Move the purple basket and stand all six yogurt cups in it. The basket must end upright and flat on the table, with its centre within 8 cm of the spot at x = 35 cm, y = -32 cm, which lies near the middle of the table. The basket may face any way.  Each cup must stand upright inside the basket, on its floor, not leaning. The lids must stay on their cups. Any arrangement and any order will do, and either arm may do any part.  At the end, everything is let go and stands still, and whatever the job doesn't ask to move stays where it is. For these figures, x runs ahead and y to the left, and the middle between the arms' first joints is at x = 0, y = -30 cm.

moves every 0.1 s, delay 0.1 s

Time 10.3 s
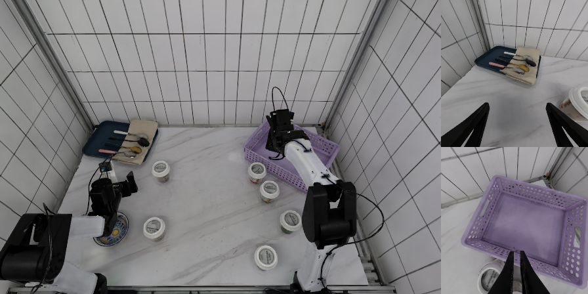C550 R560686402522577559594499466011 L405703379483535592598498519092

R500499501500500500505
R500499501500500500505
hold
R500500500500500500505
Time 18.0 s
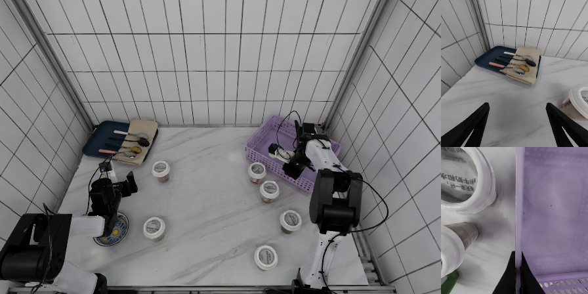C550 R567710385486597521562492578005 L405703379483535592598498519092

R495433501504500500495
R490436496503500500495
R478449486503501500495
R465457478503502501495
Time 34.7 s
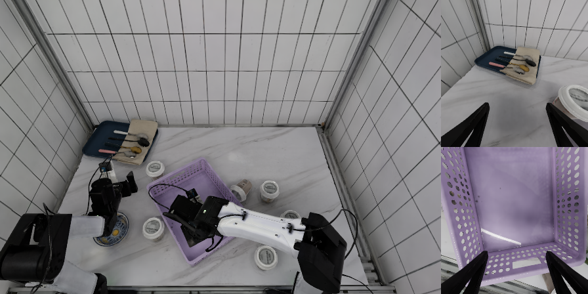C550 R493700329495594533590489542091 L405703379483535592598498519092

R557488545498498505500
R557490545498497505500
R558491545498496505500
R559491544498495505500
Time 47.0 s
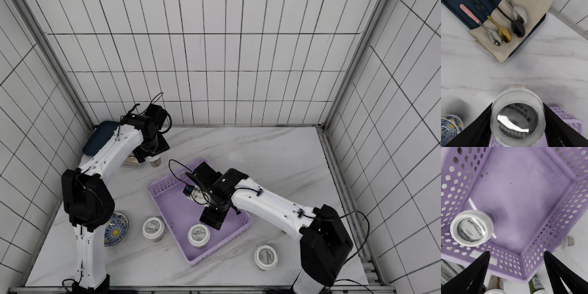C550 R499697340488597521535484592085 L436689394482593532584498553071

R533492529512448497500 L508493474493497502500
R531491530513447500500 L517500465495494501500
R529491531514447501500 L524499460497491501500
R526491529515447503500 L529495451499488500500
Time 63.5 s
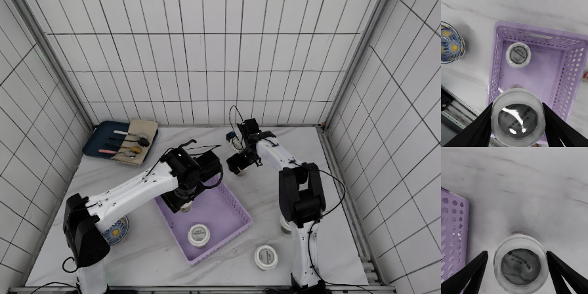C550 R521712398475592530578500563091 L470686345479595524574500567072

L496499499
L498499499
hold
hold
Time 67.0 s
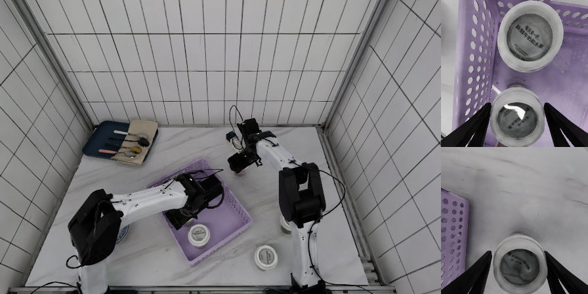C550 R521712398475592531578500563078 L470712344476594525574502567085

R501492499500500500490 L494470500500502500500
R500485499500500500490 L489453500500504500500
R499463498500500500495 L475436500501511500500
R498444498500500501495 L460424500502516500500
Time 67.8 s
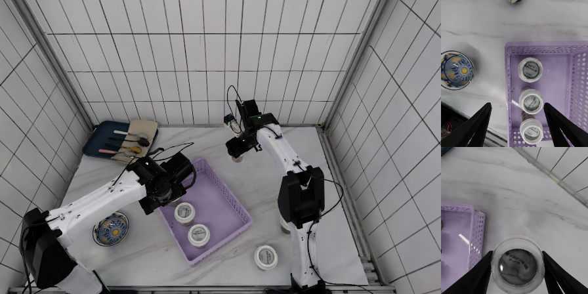C550 R516689400474589537579498561073 L451685346483593533586498550085

R433494451492511498500 L430490497501541504500
R431495453495514499500 L439494502502543501500
R440494466499516500500 L455494506504541499500
R450501473499517499500 L467493508506540498500
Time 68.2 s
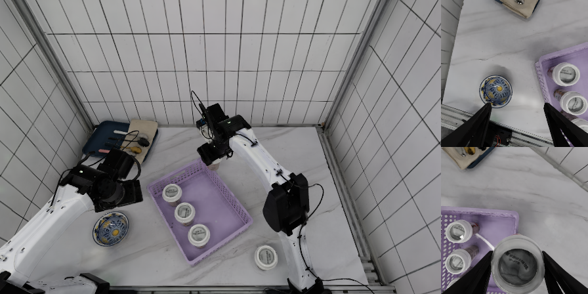C550 R490684385475591533581501559073 L422682343487593534597504525085

R469505484498515498500 L485493509506534497500
R483504491499513498500 L494492509506527496500
R497502496499510497500 L505491510507520496500
R504499499500507498500 L509490509507514496500
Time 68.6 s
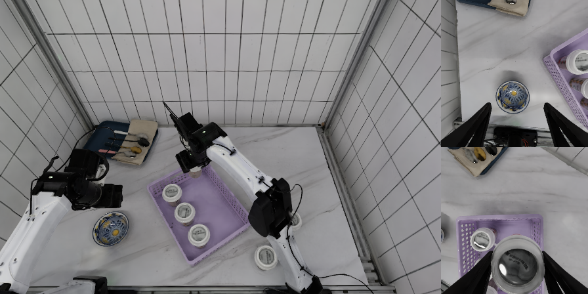C550 R477685379477591534585502552073 L412683343495594535600504503085

R504498500501505498500 L509491508507509496500
R503500499500503498500 L507491508507505496500
R503500499 L506491508507503496500
R502500499 L506490507507502496500
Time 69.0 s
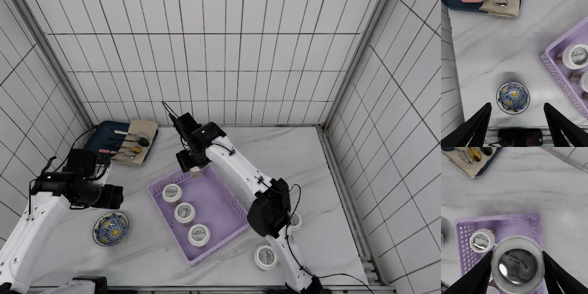C550 R478684379480592534588501547073 L413683343499594535600504492085

L505491506506502496500
L503494504504501497500
L502497503
L501499502
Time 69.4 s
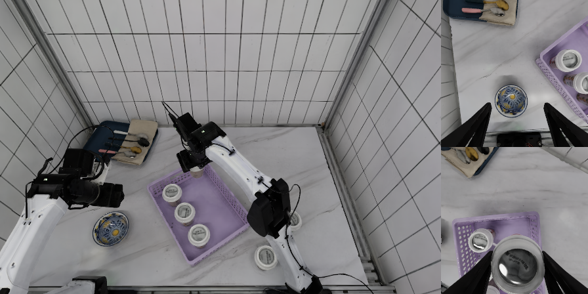C550 R479684379482592535589500546073 L414681345503592540600501491085

hold
hold
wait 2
R499511499
R499523497
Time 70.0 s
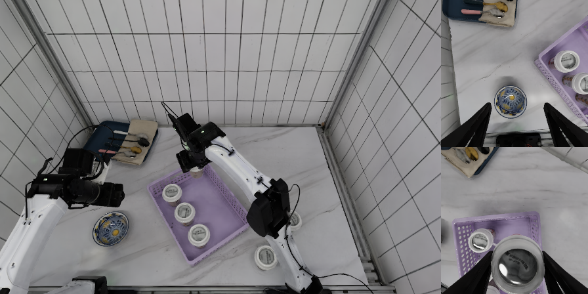C550 R478685379482592535589500546073 L414680345504591541600500491085

R499539497
R499538498503500503500
R495525504507500506500
R492515509510500509500
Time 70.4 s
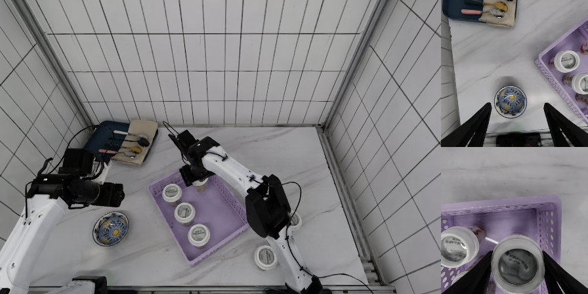C550 R481706375489596527588497547073 L414680345504591541600500491085

R489503512510500509500
R491498510509500508500
R493499508507500506500
R497500504504500504500
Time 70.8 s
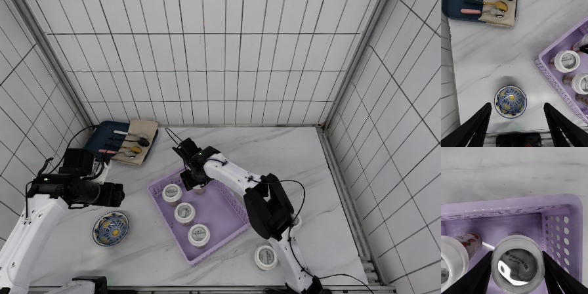C550 R479711377484593532589499547073 L414681345504591540600500491085

R499499502503500503500
hold
R502499498
R503499497
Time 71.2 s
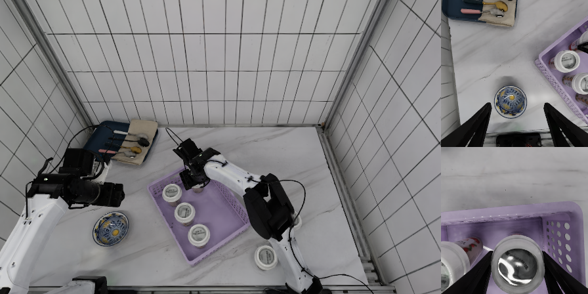C550 R478711379482592535589500546073 L414681345504591540600500491085

R503499497
R503499497
R502499497
R502499497
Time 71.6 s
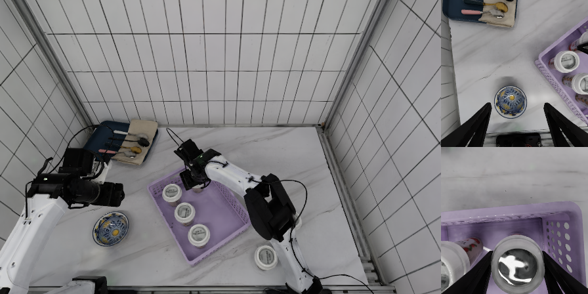C550 R478711379481591536589500546073 L414680345504591541600500491085

R502499497
R502499498
R502499498
R502499498
R502499498
R502499498
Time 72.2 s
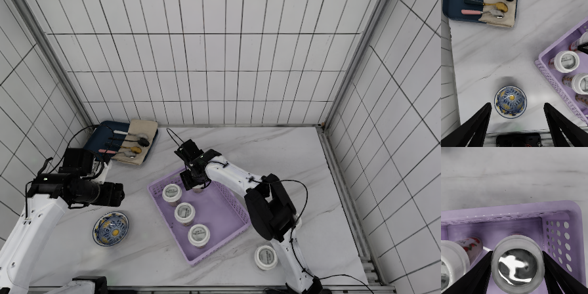C550 R478711379481591536589500546073 L414680345504591541600500491085

hold
hold
hold
hold
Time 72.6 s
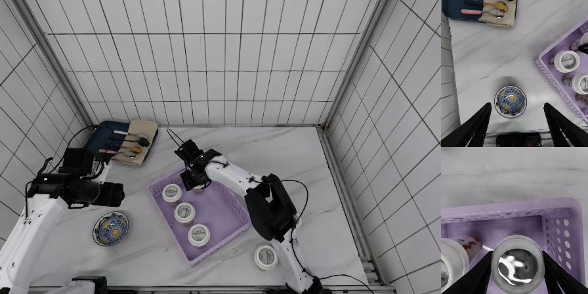C550 R478711378482592535589500546073 L414680345504591540600500491085

hold
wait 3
R499499501500500500514
R499499501500500500514
R498498501500500501509
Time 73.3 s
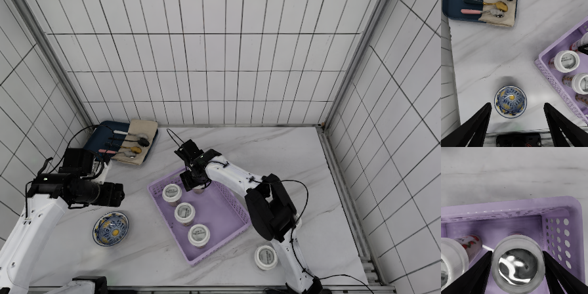C550 R479712378482592535589500546081 L414680345504591540600500491085

R497498502
R498490502
R499483501
R506468493
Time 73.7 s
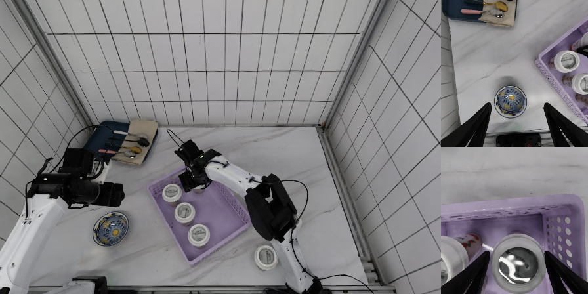C550 R479712377482593534588500547085 L414680345504591540600500491085

R513453485501499501500
R526455470500498500500
R537468457498497499500
R548491443495496496500
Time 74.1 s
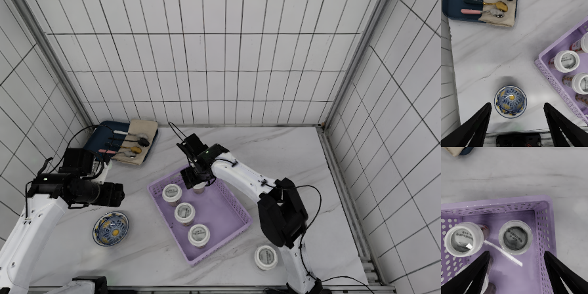C550 R483698372480591536588501547085 L414680345504591540600500491085

R552505438494495495500
R552509437494494495500
R550506439495494496500
R549502440496494497500
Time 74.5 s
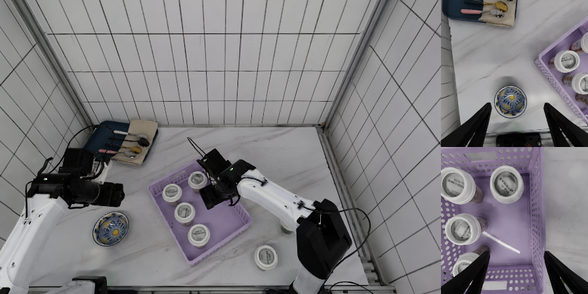C550 R501696350483594530587501550085 L414680345504591540600500491085

R549503439496494497500
R551505437495494496500
R552507436494494495500
R551508437493493494500
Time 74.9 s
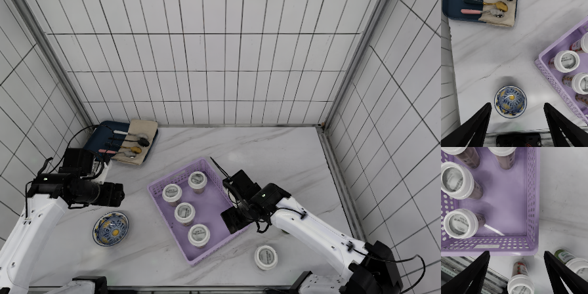C550 R518694331482594528585501553085 L414680345504591540600500491085

R550509438492493494500
R543511447492494493500
R536514454492495493500
R524516469493496493500
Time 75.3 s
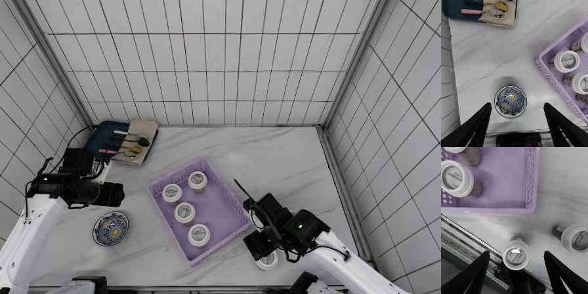C550 R531694315481594527583501556085 L414680345504591540600500491085

R516517479493496494500
R508513488494497495500
R504510493496498496500
R502507496497498496500
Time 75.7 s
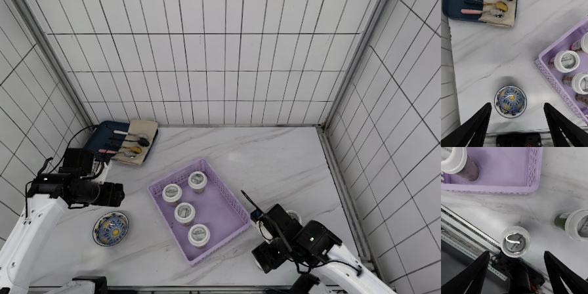C550 R537696307483596523582501558085 L414680345504591540600500491085

R502507497497498497500
R502507498497499497500
R502506498497499497500
R501505498497499497500
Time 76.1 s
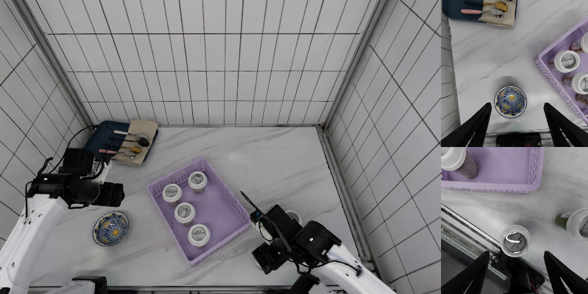C550 R537697307483596522581500559085 L414680345504591540600500491085

R501504499498499498500
R501502500
hold
hold
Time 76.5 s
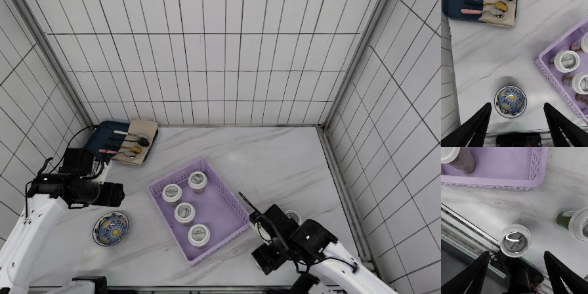C550 R537698307485597520580500559085 L414680345504591540600500491085

hold
R499508499500500500506
R498517499500500500506
R497528500
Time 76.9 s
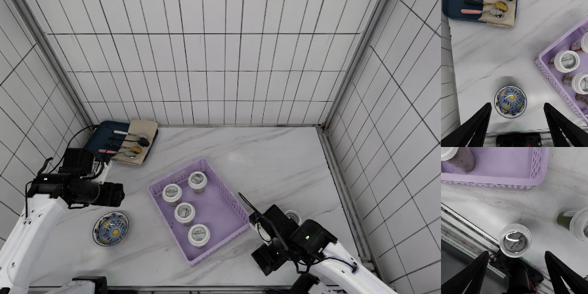C550 R538700306486597519580500560089 L414680345504591540600500491085

R495531503
R493526506503501503500
R492519508504502504500
R491510510505502505500
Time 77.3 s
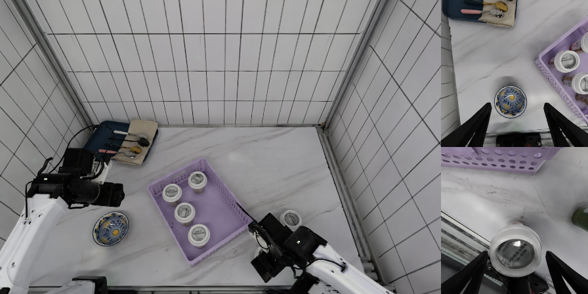C550 R539711304489598515579499561091 L414680345504591540600500491085

R492506509505502504500
R493501508504502504500
R494499506503502503500
R495498505503502503500
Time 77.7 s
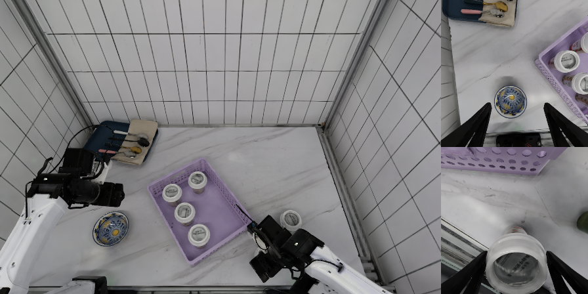C550 R538714305488598517580500561091 L414680345504591540600500491085

R496498504502502502500
R496499504502502502500
R496499504502502502500
R497499503
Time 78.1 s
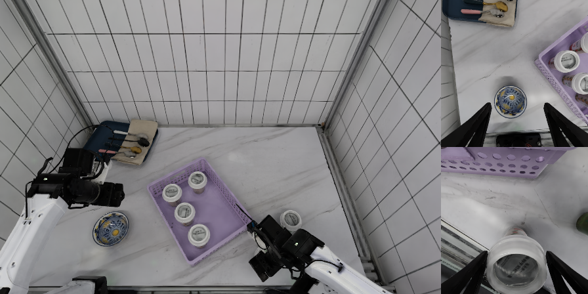C550 R537713306487597518580500560091 L414680345504591540600500491085

R498499502
hold
hold
hold
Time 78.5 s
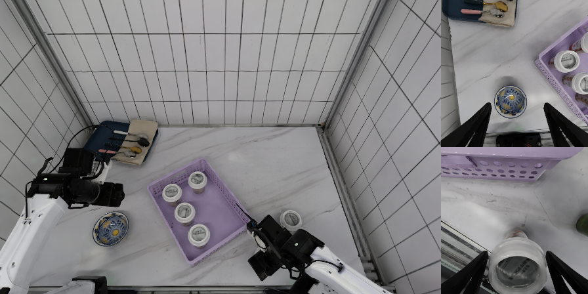C550 R537713306486597519581500559091 L414680345504591540600500491085

hold
R500500500500499500495
R500500500500499500495
R500500500500499500490
R500499500500499500490
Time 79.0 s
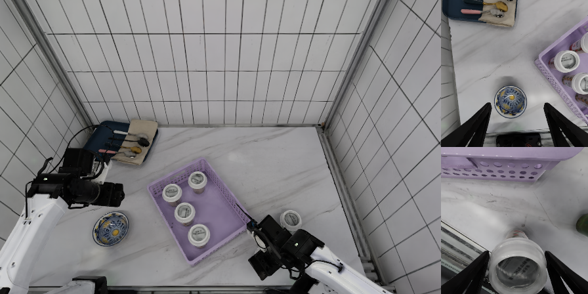C550 R537713306485597519581500559085 L414680345504591540600500491085

R501499500500500500490
R501499500500500500490
R501492500500500500490
R501485500500500499490
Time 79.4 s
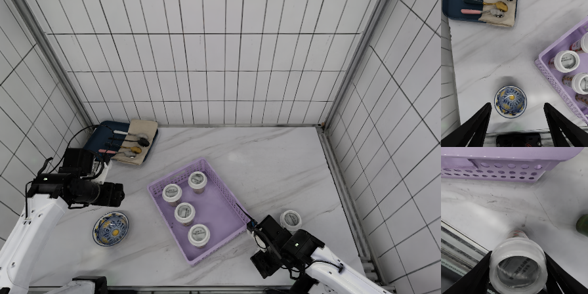C550 R536713306485597519581501559071 L414680345504591540600500491085

R499463501500500499490
R497442503501500500495
R488431511501502500495
R484433515499504499495
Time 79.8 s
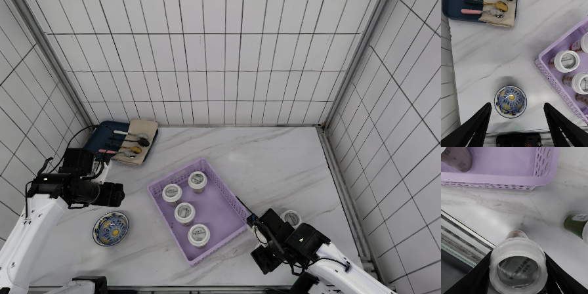C550 R536704307484597520581501559070 L414680345504591540600500491085

R473453527497507497505
R463470537497510496500
R452486547498512497500
R444493554500514499500
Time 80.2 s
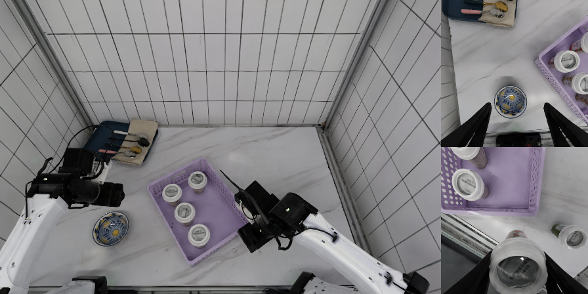C550 R524687317487597518583501556071 L414680345504591540600500491085

R446492554503514502500
R449492551505513503500
R464492538505511503500
R475492527504508502500
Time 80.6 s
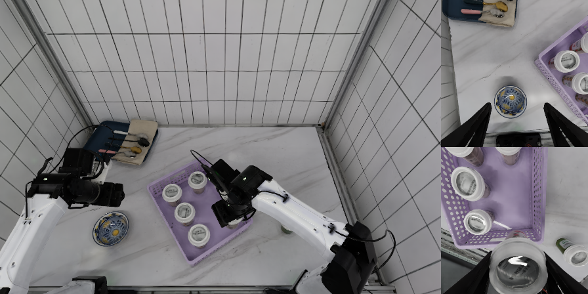C550 R508687333490598518588501547071 L414680345504591540600500491085

R487493516503506501500
R493494510503504500500
R497495506503503500500
R498496504502502500500
